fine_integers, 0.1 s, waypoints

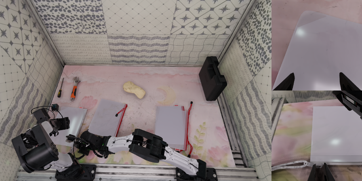R 135 338 13, 12 85 -51, 99 -14 0, 11. L 262 452 18, 52 8 -85, 17 -99 1, 74. Camera -122 -17 946, 56 3 -83, 3 -100 -1
13516,33847,1302,-17213,-14959,-9808,1109,26214,45153,1784,-29802,-2585,-8412,7357

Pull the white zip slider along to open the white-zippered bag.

17543,32963,1302,-17382,-15000,-9653,586,25387,44916,998,-29914,-2702,-7967,7356
